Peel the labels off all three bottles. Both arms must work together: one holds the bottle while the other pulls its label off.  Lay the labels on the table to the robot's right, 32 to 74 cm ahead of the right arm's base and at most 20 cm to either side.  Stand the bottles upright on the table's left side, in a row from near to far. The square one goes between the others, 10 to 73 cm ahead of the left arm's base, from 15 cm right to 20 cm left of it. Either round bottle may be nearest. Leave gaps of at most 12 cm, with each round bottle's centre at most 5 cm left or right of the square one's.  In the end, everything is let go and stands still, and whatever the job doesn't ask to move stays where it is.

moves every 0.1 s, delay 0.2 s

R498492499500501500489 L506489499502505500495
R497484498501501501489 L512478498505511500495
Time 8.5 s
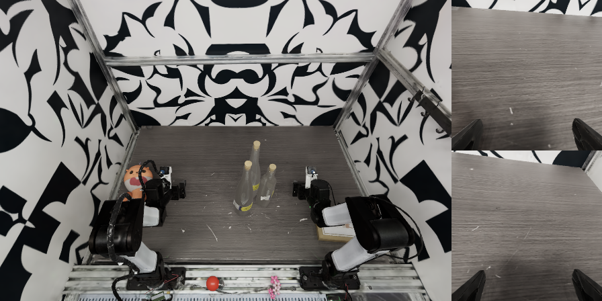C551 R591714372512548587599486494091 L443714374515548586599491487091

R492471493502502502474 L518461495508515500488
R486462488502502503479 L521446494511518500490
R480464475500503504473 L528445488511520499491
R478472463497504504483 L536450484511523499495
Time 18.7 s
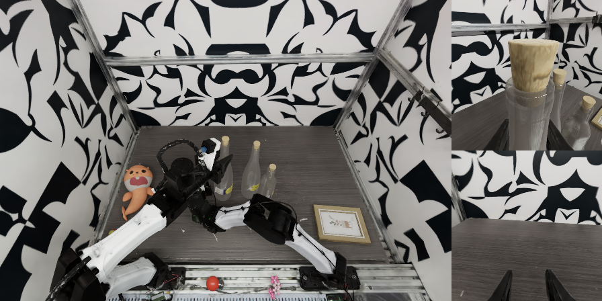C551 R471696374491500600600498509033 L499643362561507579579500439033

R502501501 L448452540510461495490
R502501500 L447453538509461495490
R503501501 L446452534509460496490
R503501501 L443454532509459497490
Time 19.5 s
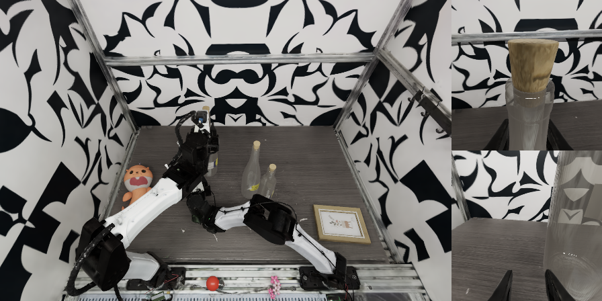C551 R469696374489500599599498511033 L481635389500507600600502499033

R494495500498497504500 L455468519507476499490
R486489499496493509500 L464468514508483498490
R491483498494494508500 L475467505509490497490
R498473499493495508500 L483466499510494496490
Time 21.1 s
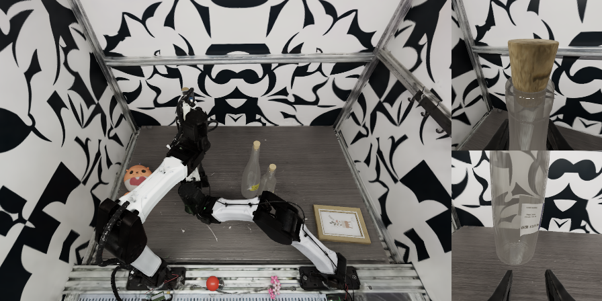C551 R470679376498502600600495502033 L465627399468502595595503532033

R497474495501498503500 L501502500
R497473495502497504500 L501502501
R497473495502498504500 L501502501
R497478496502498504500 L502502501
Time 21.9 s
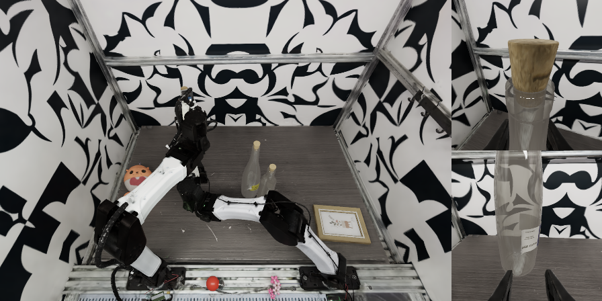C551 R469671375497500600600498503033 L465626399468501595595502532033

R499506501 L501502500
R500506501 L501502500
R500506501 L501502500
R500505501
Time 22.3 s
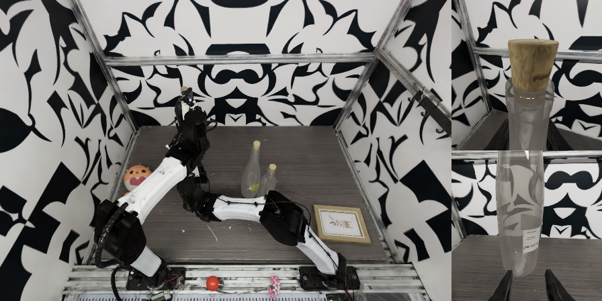C551 R469671375496500600600498504033 L465626399468501595595502532033

R501505501
R501505501
R500505501 L501502501
R500505501
R500505500
R500505500
R500505501
R500505501
R500504500
R498505505500499502500
R495505510499497505500
R494504518499497506500
R494502525499498507500
R496497527499499505500
R496496525499499504500
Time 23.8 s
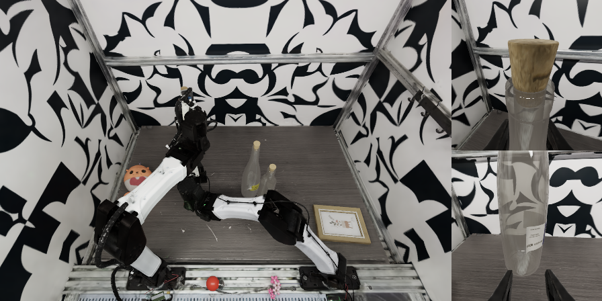C551 R468674379494501600600501506033 L465626399468502595595502532033

R497496519500500502500
R497498516
R496500508
R496500506
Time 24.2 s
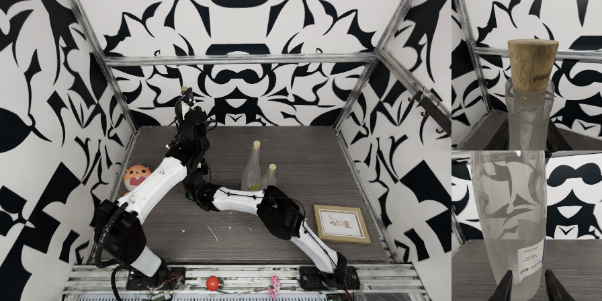C551 R468673386495501600600504505033 L464626399467501595595502533033

R497500505
R499499504
R500498504
R500498504
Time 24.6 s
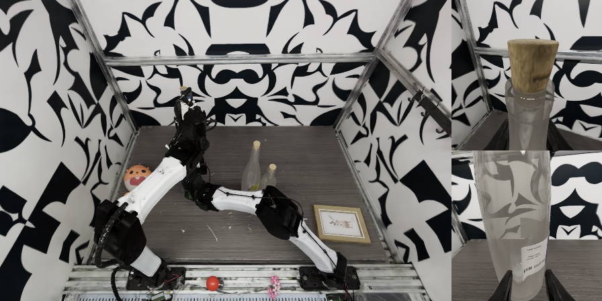C551 R468673386494501600600504506033 L464626399467501595595502533033

R500498504500501501467
R500498504500501501467
R502499503500502501487 L500502500
R500498502500500501494 L502504500
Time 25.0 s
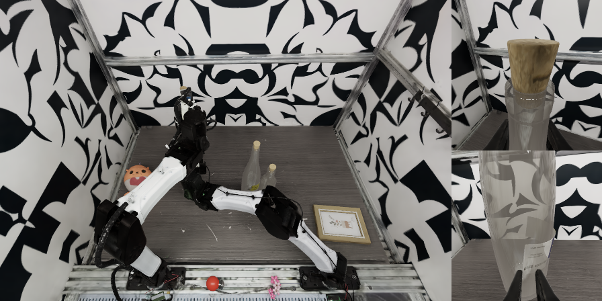C551 R467673387495501600600504505006 L464625399466501594594501534033

R500499501500500501495 L502504500
R500499501500500500495 L502504500
R503499500500499500495 L502504500
R505499499500498500495 L502504500
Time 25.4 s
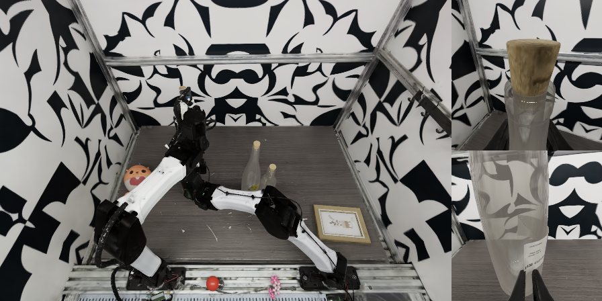C551 R467673387495501600600504505006 L464625399466501594594501534033

R512500501500497500495 L502504500
R519501502500496500495 L502503500
R528498508
R532494514 L499496498
R534490518 L498495498
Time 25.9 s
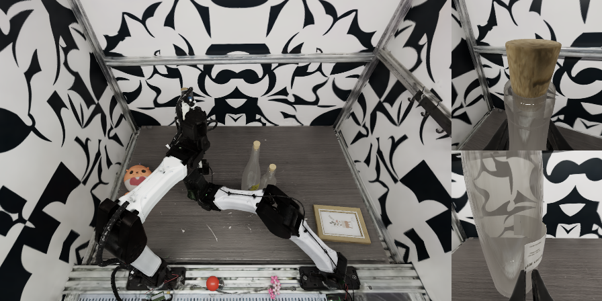C551 R472677388493502600600503507004 L465628399467503594594503533033

R533484515502499503496 L496495499
R528476507503499505496 L494495499
R524472502504499506496 L495495499
R518472498505499506496 L496496499
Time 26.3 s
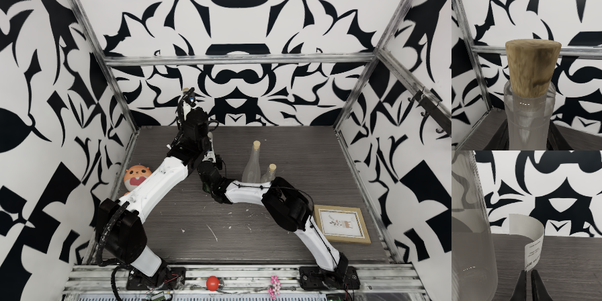C551 R485682398495507600600499505004 L466628399468503595595504532033

R516474496505500506496 L496495498
R510476494504500505496 L496496499
R505477491504499504497 L497496499
R502476490504499504497 L497497498
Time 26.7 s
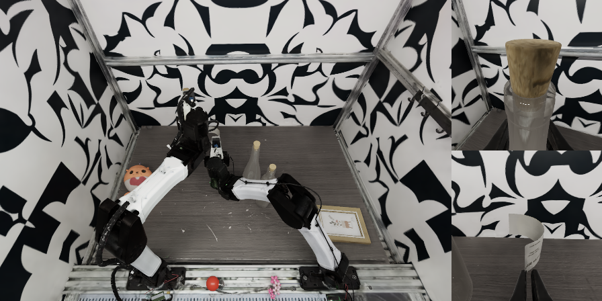C551 R491681400496506600600501504004 L466627399468503595595503532033

R501476489504499504497 L498497498
R501476490504500504497 L498497498
R501476490504500504497 L499498499
R500478491503500504497
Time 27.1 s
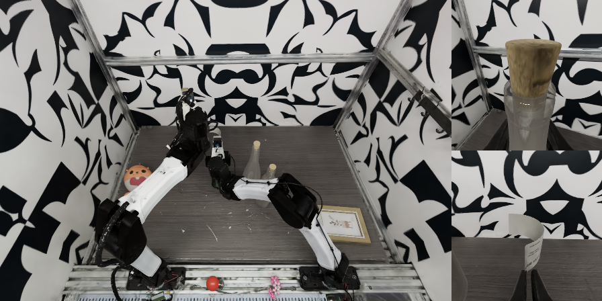C551 R491680400495505600600502505004 L465627399468502595595502532033

R499485492502500503497
R499496495
R500504498
R501508500
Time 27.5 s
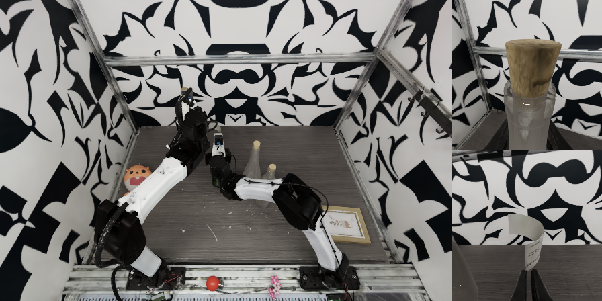C551 R491673398494501600600507506004 L465627399468502595595502532033

R501507501
R501506501
R500506501
R500506501
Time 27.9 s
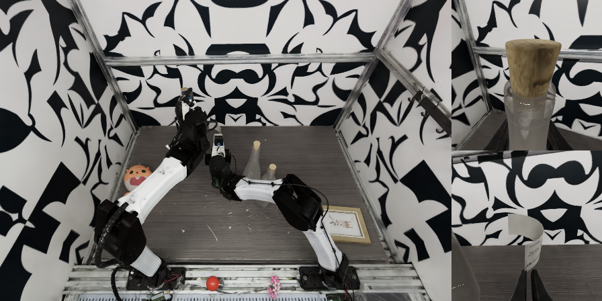C551 R491673398495501600600506505004 L465627399468502595595502532033

R500506501
R500506501
R500506501
R500505501
R500505501
R500504501
R500504501
R500503501
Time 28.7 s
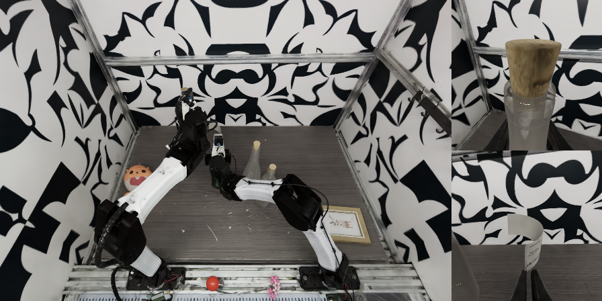C551 R491674398495502600600506505004 L465627399468502595595502532033

R500503501
R500503501
R499495499498497505497 L505502506499510501490
R498488498496493511497 L510504512499519501490
R502470498493492513497 L506511522498524500490
R506446498492491515497 L503518528498526500490
R512420500492493517497 L500525535498528500490
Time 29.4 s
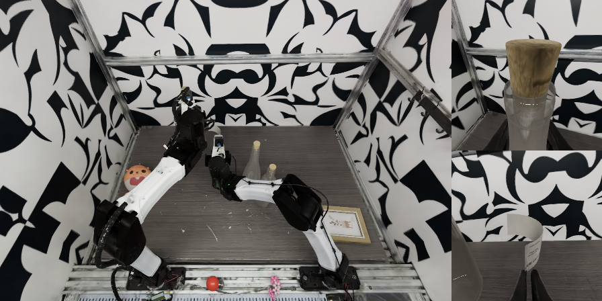C551 R490677397491507599599508508004 L465627402478502597597502522033

R513404502492493518497 L501530541498529500490
R511404501491493518497 L502534545499531499490
R510416499489491515497 L504538548498532499490
R513432498486490513497 L503534547499532499490
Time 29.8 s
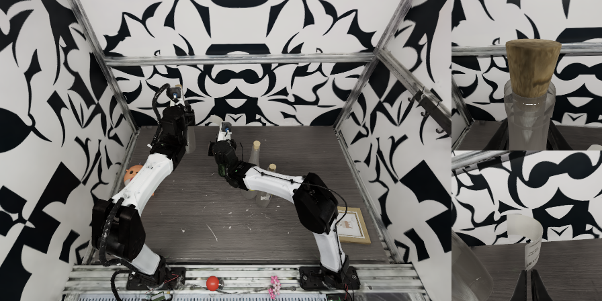C551 R494654400485513598596525511004 L458633412499505600600503501033

R517443498483490511497 L501523545501531498490
R523457499482489512497 L500506546505530498490
R527467500483489514497 L499494546507529497490
R533493503482489514497 L499495542508526498490
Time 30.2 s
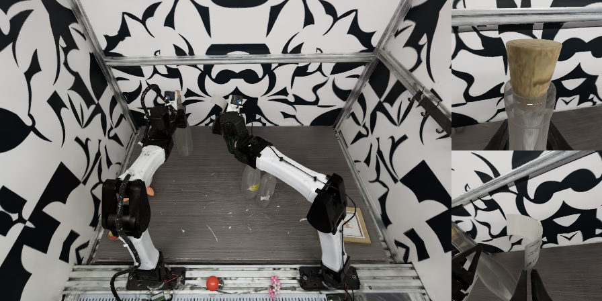C551 R499634403476521595591539514004 L453650428523515596597499477033

R537507504482490515497 L499505536507523499490
R541517506485491517497 L501519526504519499490
R543523506488492518497 L502529521502516499490
R539527508492492519497 L503528514501513499490
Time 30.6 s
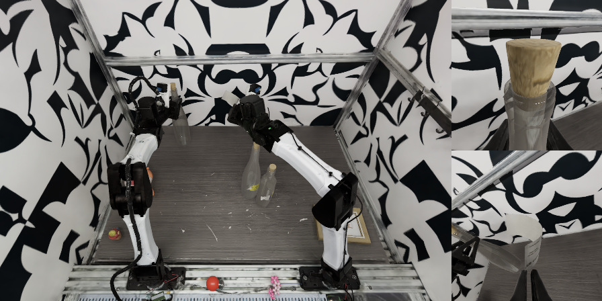C551 R514641409469537588585552508003 L448651440541508591591499459033

R533525511496492520497 L503520509502511500490
R529522512499493521497 L502510507504508500490
R528519513501494522497 L500503507505505500490
R529517513501496522497 L500502507504503500490
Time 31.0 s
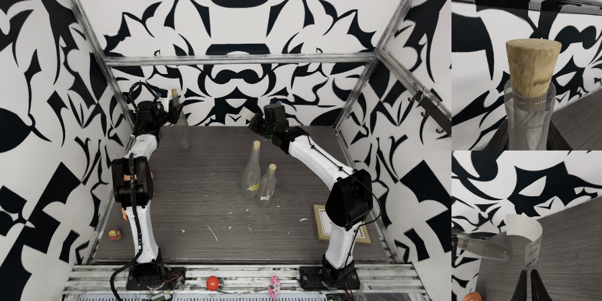C551 R533668413464550579577564495003 L448660443550510586587497450033

R530517514501497521497 L500503506503503500490
R532523514500499521497 L500503505503502500490
R534534513497501520497 L500502505503502500490
R537543507493505519497 L499502505
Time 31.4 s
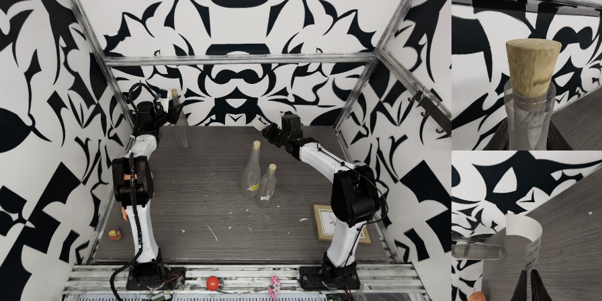C551 R546679416458548577566575489003 L448660443551509586586497449033

R540544503490509519497 L499503505
R536532492490512518497 L499504504
R532522484491513518497 L499502503
R527516477492512516497
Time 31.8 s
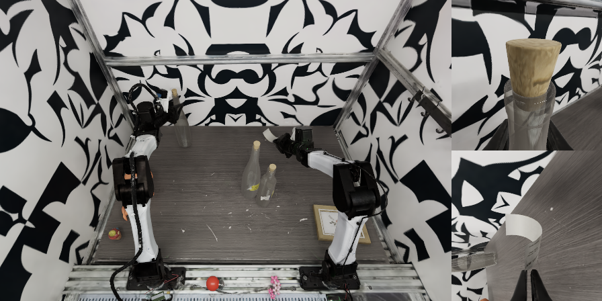C551 R564702414460555573548581465003 L448661445552507585586499448033

R524511475493511515497
R519499482498508512497
R515489490502505510497
R513490497503504506498
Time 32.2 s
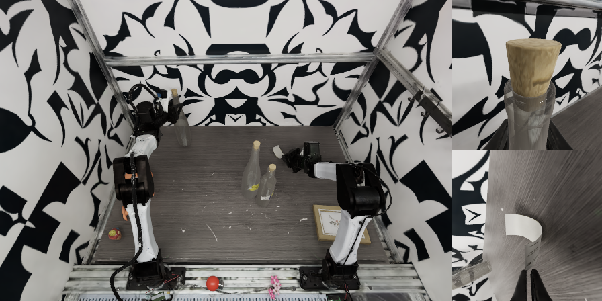C551 R573715404462561569532579448002 L448661445552506585585499448033

R511495499503503504498
R507494500503501502498
R503493501
R501492501
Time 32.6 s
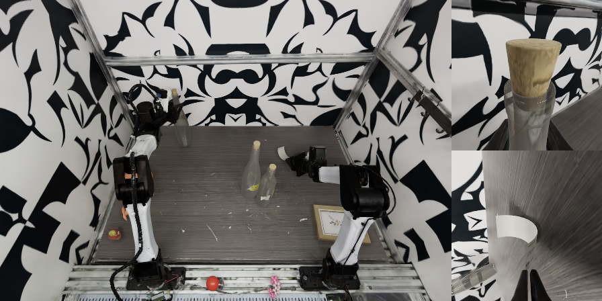C551 R576715403462559571527580447002 L448661445552506585585499448033

R500492501
R499492501
R499492501
R499492501
R499492501
R499493502
R499493502
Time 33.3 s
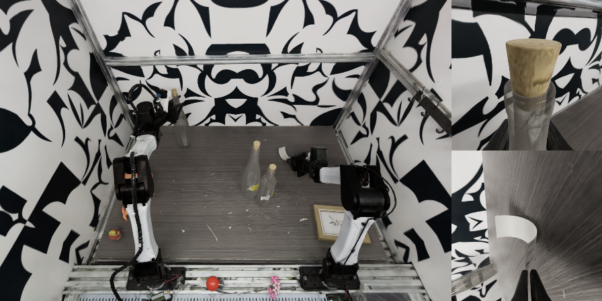C551 R576716403462559571527581447002 L448661445552506585585499448033

R499493502
R500493502
R500494502
R500497501
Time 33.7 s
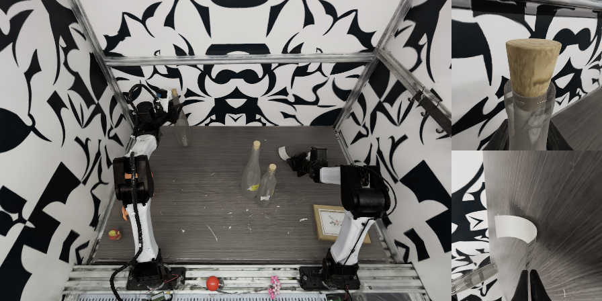C551 R576715403462559571527581448002 L448661445552506585585499448033

hold
hold
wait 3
L500505500
L500509500
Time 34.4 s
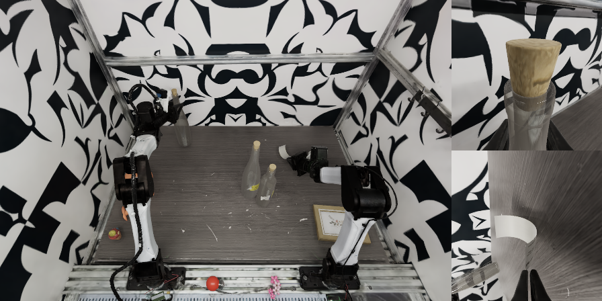C551 R576714403462558572527582449002 L448660445552506585585499448033

L500509500
L500509500
R500500500499501500525 L500509500499500500540
R500500500499500500525 L500509500499500500540
R500501500499500500517 L500510499498500500533
L500517499494500499500
L500521499493500499500
